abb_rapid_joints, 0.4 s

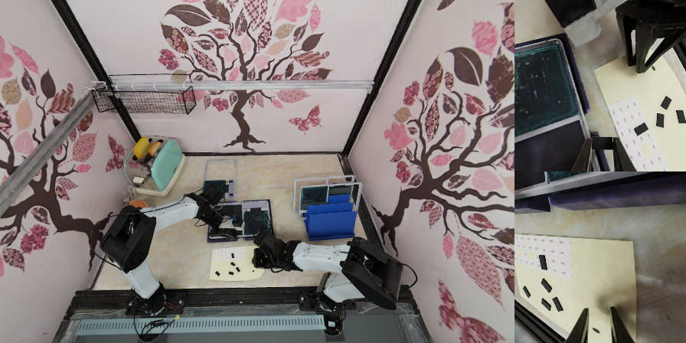R joints 56 78 26 -8 -9 57, 135 -52 20, 15 50 -85, 8 -87 -49, 19. L joints -31 102 61 -39 40 70, 226 38 66, -22 -60 -77, -96 29 5, 19. Camera -127 -62 892, 64 0 -77, -2 -100 -1
T_ROB_R: MoveAbsJ [56.2,77.6,25.9,-7.8,-9.0,57.0], vmax, fine, tool0;
T_ROB_R: g_MoveTo 19.3;
T_ROB_L: MoveAbsJ [-31.3,101.9,60.9,-39.1,39.6,70.3], vmax, fine, tool0;
T_ROB_L: g_MoveTo 18.5;

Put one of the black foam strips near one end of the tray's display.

T_ROB_R: MoveAbsJ [56.0,78.6,25.6,-5.3,-9.0,56.8], vmax, fine, tool0;
T_ROB_R: g_MoveTo 18.3;
T_ROB_L: MoveAbsJ [-32.9,110.2,73.4,-33.0,36.9,58.3], vmax, fine, tool0;
T_ROB_L: g_MoveTo 14.0;
